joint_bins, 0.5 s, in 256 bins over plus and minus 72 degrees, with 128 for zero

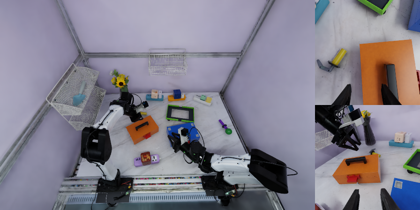R joints 59 71 14 50 19 16, 226 -30 163, 76 64 -12, 61 -76 -23, 33. L joints -9 99 80 -47 23 51, 386 170 144, 30 -45 -84, -90 -43 -9, 43. Camera -128 63 874, 64 -1 -77, -2 -100 0

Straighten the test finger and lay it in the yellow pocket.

128 128 128 128 128 128 95 121 179 200 93 97 160 122
